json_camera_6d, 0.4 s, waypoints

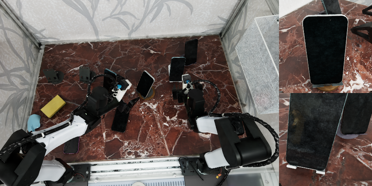R 228 -42 869, -3 -69 73, 97 -18 -14, 91. L -40 -4 784, 71 -40 58, 64 71 -30, 90. Camera 864, -2 -39 -92
{"right": {"position": [0.228, -0.042, 0.869], "rotation": [-0.228, -0.704, -0.673, 0.973, -0.184, -0.138], "gripper": 0.091}, "left": {"position": [-0.040, -0.004, 0.784], "rotation": [0.294, -0.583, -0.757, 0.639, 0.709, -0.299], "gripper": 0.090}}

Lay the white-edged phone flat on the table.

{"right": {"position": [0.228, -0.042, 0.869], "rotation": [-0.228, -0.703, -0.673, 0.973, -0.184, -0.138], "gripper": 0.091}, "left": {"position": [0.024, -0.048, 0.805], "rotation": [0.269, -0.592, -0.760, 0.677, 0.678, -0.288], "gripper": 0.091}}
